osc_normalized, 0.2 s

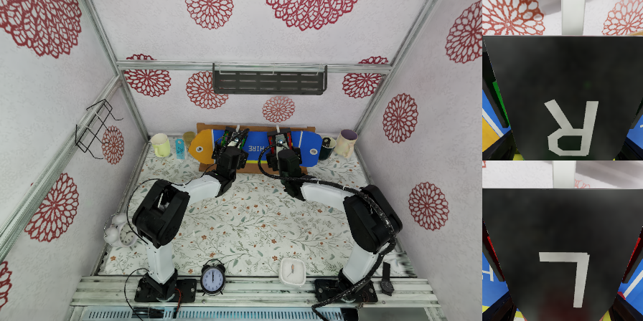R 481 -117 201, 96 -3 -26, 4 -97 26, 86. L 492 97 198, 96 -2 -27, -9 -96 -27, 90. Camera -140 60 876, 64 -1 -77, 0 -100 1

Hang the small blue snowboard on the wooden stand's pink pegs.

[0.007, 0.009, 0.002, 0.001, -0.018, -0.029, -0.28, 0.032, 0.006, 0.003, 0.013, -0.014, -0.023, -0.29]
